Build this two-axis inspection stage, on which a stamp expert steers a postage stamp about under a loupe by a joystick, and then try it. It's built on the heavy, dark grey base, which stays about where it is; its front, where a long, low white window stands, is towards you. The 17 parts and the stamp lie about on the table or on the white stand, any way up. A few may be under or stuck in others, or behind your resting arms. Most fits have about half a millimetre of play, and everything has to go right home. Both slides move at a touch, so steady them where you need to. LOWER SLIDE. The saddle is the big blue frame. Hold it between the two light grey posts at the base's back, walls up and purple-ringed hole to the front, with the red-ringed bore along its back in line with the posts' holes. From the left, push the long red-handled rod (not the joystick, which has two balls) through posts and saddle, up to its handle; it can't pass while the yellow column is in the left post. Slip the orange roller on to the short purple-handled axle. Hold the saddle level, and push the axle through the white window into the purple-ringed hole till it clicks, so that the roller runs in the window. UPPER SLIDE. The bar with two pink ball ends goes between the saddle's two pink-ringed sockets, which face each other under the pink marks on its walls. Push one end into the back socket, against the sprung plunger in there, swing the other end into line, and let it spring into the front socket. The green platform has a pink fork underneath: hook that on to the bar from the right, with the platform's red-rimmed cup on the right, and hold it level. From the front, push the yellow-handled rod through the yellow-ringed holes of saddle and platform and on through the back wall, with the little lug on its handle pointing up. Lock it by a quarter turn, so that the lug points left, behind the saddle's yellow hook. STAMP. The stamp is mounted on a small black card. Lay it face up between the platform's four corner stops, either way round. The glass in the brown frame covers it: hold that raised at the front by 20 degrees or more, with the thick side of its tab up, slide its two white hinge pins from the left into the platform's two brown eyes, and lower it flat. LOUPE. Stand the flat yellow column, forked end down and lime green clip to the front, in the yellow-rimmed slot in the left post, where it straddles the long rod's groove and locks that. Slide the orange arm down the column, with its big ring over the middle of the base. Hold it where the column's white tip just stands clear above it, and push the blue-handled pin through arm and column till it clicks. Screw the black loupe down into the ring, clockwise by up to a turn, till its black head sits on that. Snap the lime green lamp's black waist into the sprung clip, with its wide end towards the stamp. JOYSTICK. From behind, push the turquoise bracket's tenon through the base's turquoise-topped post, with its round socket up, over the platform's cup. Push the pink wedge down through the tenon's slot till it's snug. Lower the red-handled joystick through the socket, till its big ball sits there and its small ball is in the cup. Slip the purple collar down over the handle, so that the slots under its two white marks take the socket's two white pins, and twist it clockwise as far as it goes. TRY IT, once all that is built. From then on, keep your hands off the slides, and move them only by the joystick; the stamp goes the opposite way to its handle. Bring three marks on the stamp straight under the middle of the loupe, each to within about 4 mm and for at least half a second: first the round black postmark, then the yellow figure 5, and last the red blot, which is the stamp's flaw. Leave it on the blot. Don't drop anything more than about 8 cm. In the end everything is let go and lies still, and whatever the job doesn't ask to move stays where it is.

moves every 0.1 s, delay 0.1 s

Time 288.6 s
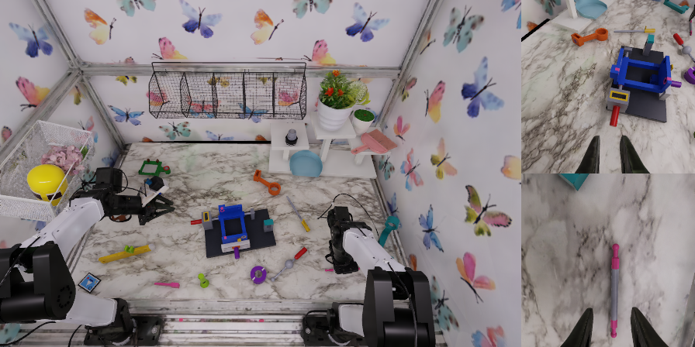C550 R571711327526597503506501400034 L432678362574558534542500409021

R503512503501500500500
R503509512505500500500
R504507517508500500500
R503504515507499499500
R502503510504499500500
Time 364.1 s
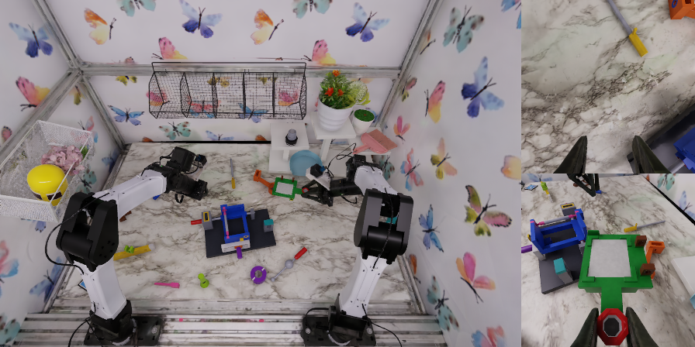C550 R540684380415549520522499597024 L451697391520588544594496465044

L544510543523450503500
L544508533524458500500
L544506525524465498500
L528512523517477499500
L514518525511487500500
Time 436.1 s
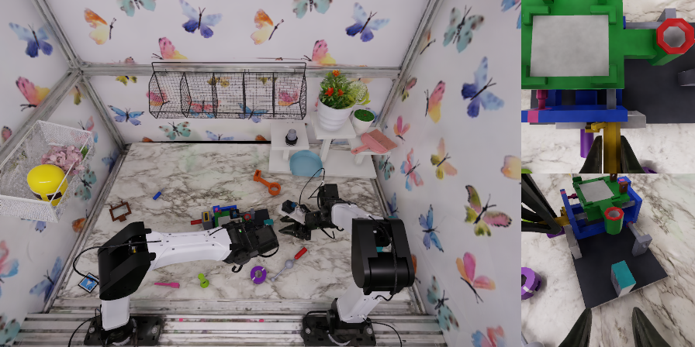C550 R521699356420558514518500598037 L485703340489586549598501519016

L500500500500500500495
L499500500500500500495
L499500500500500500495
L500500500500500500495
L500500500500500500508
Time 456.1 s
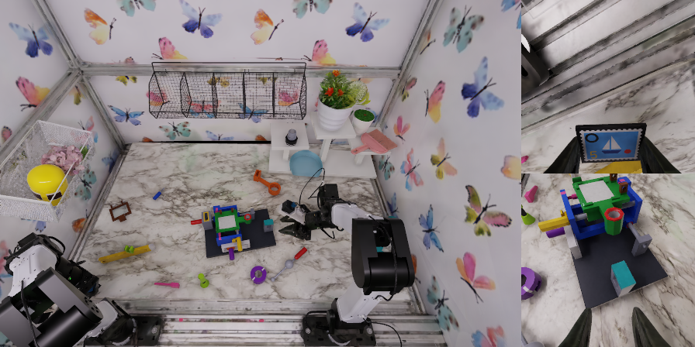C550 R521699356420558514518500598037 L374706307499600500411499545055

L498498501
L498499501
hold
hold
hold
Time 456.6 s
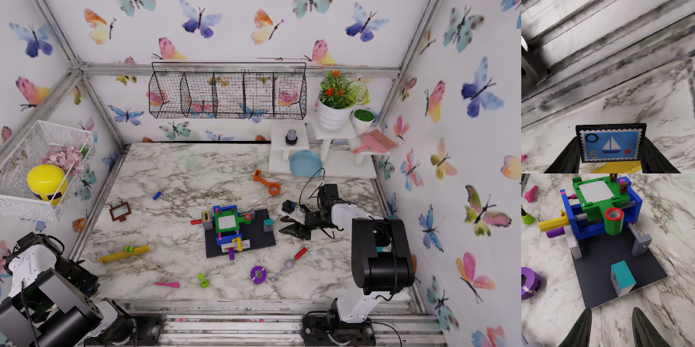C550 R521699356420558514518500598037 L374705308499600501411499545055

R495494499498504499500 L503488497499500499500
R491487498497509499500 L507475495498501497500
R485478489497510499500 L506463496499502499500
R480471481498510500500 L506459496500503501500
R483476480501506500500 L510455493501504501500
R488484482502503500500 L514452490501505501500
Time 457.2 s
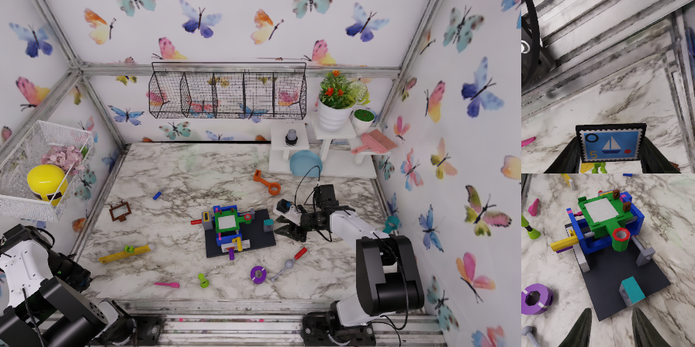C550 R515692351420557519523501597037 L373693309496600503411495546055

R495495491 L518443489501508505500
R498501496 L522437489500512507500
R500502500 L527439496500521512500
R500502500 L528445502499529514500
L529462515500534515500
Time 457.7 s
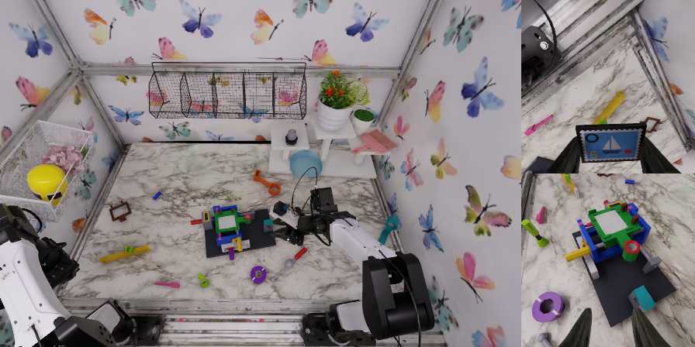C550 R513689348420557520525501597037 L379667309482598513423478560055

L526473525502535515500
L529483528502535513500
L531487529503534512500
L536486527505534511500
L540486524506534510500
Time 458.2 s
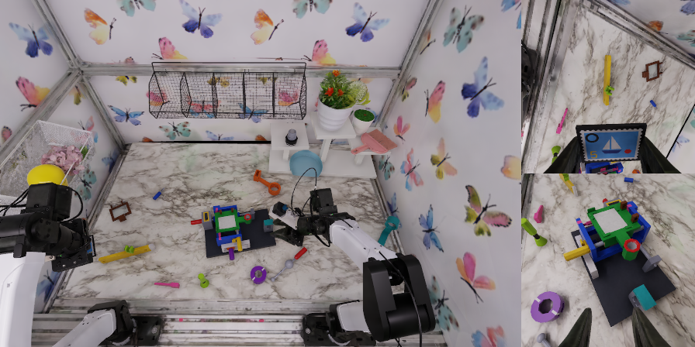C550 R513689348421558521526500597037 L394656318478593530473464589055

L545485520508534509500
L548485516509534508500
L550485509510534507500
L551484504511534505500
L553483496512534503500
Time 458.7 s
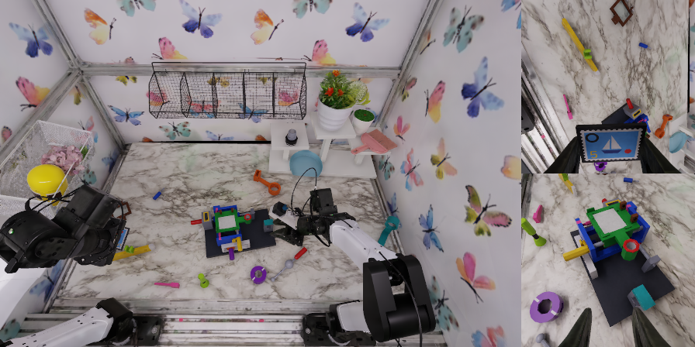C550 R513689348421558521526500597037 L416650321493588548529456585055

L555482491512534501500
L555482482513535500500
L553482476512535499500
L554483466511540496500
L556482459510543495500
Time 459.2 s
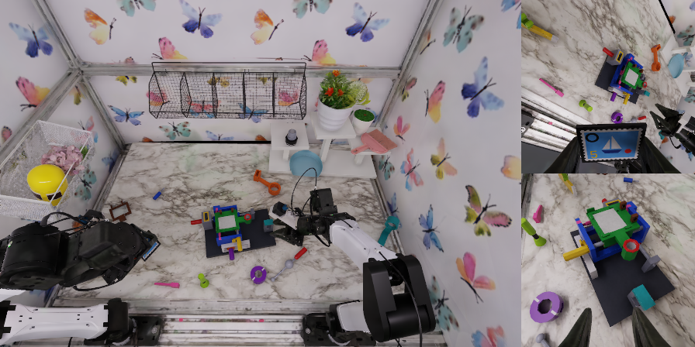C550 R513689348421558521526500597037 L438643311524581554570447548055

L550490467511544499500
L544496478513544502500
L526509512515532508500
L514519535516524513500
L497522555517516514500
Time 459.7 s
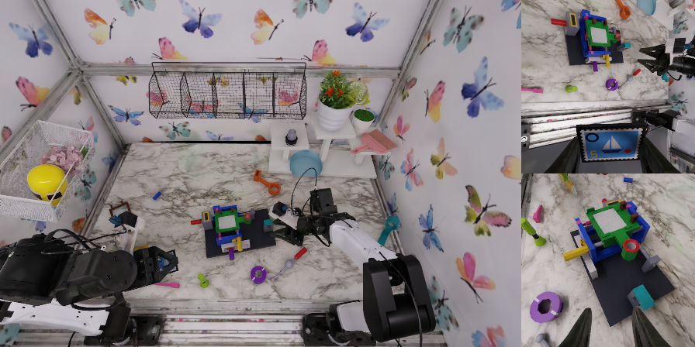C550 R513689348421558521526500597037 L450643304544577547586449503055

L490521561518515515500
L480519562519515515500
L474516562520515516500
L464513557521515517500
L458511554521514519500
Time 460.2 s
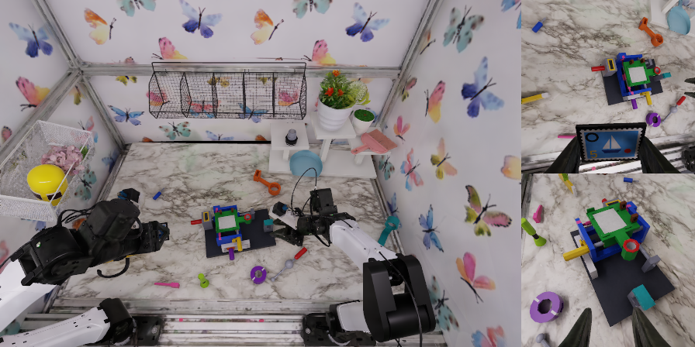C550 R513689348421558521526500597037 L437654326525577558595470498055

L451510545520512520500
L447509539519509520500
L453508525513503515500
L461509515508498511500
L481502512506500506500
